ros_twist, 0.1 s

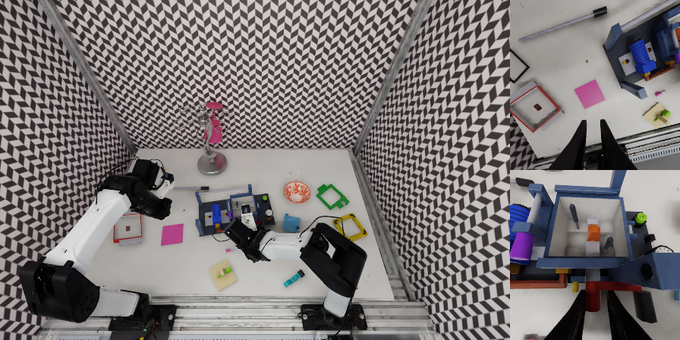R 284 -33 33, 67 8 -74, 16 -99 5, 30. L 289 257 167, 23 -7 -97, -29 -96 0, 18. Camera -107 -60 880, 63 0 -77, 0 -100 -1

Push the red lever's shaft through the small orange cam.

right_twist: {linear: {x: -0.055, y: -0.010, z: 0.057}, angular: {x: 0.00, y: 0.00, z: 0.00}}
right_gripper: {position: 0.035}
left_twist: {linear: {x: -0.001, y: -0.138, z: -0.026}, angular: {x: 0.12, y: 0.15, z: -0.68}}
left_gripper: {position: 0.017}
